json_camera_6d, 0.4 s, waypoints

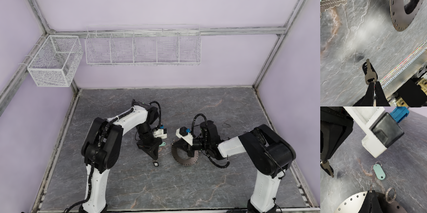R 74 186 905, -90 13 42, 22 -71 67, 2. L -24 225 845, 30 89 34, 75 0 -66, 2. Camera 871, 0 -64 -77
{"right": {"position": [0.074, 0.186, 0.905], "rotation": [-0.384, -0.693, -0.609, 0.215, -0.709, 0.671], "gripper": 0.002}, "left": {"position": [-0.024, 0.225, 0.845], "rotation": [0.589, -0.456, 0.667, 0.750, 0.001, -0.661], "gripper": 0.002}}

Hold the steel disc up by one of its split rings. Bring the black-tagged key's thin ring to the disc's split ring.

{"right": {"position": [0.047, 0.208, 0.868], "rotation": [-0.317, -0.589, -0.743, -0.158, -0.740, 0.654], "gripper": 0.000}, "left": {"position": [-0.027, 0.225, 0.843], "rotation": [0.297, -0.455, 0.839, 0.884, -0.200, -0.422], "gripper": 0.000}}
